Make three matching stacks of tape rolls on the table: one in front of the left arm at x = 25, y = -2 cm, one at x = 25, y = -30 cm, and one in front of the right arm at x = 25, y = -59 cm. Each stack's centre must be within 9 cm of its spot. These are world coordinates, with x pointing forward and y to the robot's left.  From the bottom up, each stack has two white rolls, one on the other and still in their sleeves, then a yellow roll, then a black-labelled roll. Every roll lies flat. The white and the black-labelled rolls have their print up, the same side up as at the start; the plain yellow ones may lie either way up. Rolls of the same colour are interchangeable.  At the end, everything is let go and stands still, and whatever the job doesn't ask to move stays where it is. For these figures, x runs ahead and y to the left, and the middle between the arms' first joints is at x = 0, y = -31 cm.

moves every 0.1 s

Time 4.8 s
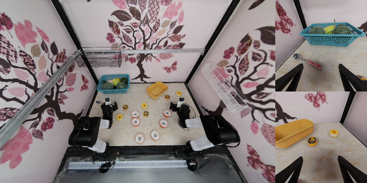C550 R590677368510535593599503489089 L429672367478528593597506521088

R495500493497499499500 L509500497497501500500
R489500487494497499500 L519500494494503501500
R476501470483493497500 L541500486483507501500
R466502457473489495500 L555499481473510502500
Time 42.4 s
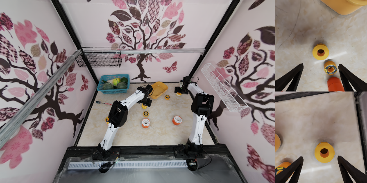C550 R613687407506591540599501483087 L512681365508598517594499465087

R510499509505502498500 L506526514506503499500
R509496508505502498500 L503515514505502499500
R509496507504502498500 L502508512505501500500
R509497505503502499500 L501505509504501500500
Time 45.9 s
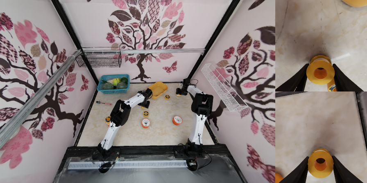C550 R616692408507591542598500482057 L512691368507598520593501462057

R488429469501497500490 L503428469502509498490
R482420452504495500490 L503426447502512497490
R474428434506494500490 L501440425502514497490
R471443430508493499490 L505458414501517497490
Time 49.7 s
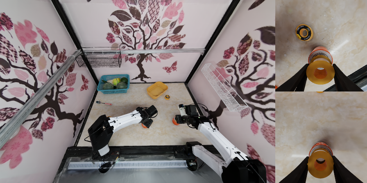C550 R585679329497590544600500507057 L514680321516597519577500436057

R500502504 L502509504
R500505499 L502506503
R501506496 L500506502
R501507495 L500506502
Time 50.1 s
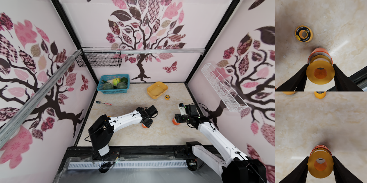C550 R585678330496588547600500507057 L515680321517597519577499437057

R501507495 L499506502
R501506495498500499532 L499506501499500502532
R501504497498500499532 L500503501499501501532
R500502498499500499521 L500501500500501501521
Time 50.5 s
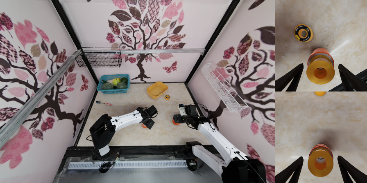C550 R585679330496589546600500507087 L514682322515597518577500437087

R500502498
R500502498
hold
R501491499 L501491500
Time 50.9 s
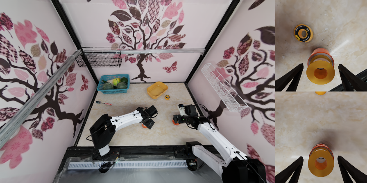C550 R585680329496589545600500507087 L514682322515597518577500436087

R501480500 L501483500
R499469517498499500500 L501467507498499501500
R498459536498497500500 L501455513497497502500
R496470560496495500500 L500464534492494505500
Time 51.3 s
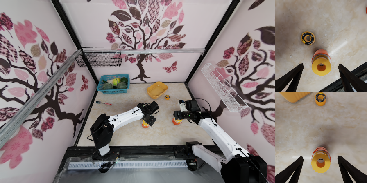C550 R585670337496589545600500508087 L517671327516597520578499438087

R495487572493492499500 L497484548487491510500
R494500577490490499500 L493517550482490513500
R493498581492488499500 L490538540479491514500
R493495582493488500500 L489544515481494512500
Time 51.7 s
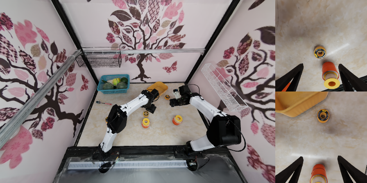C550 R582670364495593536599499516087 L518675348505599511586502448087

R494496580492488499500 L492541499484496508500
R495508574490488499500 L494529489489498504500
R496519568488488499500 L499519490493499501500
R497537544488490499500 L501511491495499500500
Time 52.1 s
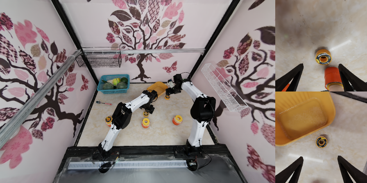C550 R580671394493594533596498526087 L515684349499600502587502450087

R499549523488492499500 L502508492496499500500
R501545500489494500500 L501507492497499500500
R501533497493496501500 L501506493497499500500
R501516499497497501500 L501505493497499500500
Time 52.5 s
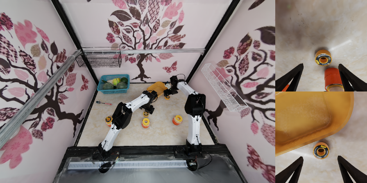C550 R580684397494597524595499531087 L515685349499600502587502450087

R501508500499498502500 L501503493497499500500
R501507499 L501503494497499500500
R501507498498498502500 L500503495
R501507498498499501500 L499503495
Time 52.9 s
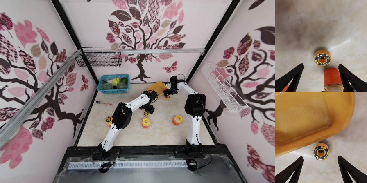C550 R580684397493597524595499532087 L516685348500600501587500451087

R501506498 L499502496
R502506498 L499501497
R502506498
R502506498
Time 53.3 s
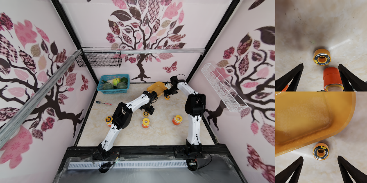C550 R580685397492597524595500532087 L516686347499600499587500451087

R501505498
R499503498
hold
hold
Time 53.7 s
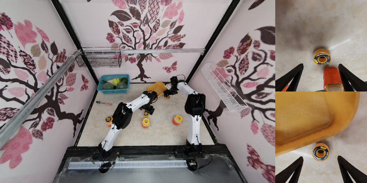C550 R580686397492597523595500532087 L515686347499600499587500451087

hold
R500511500 L501511499
R501522501 L502522496
R501526502 L502527496
R500524504 L503525499
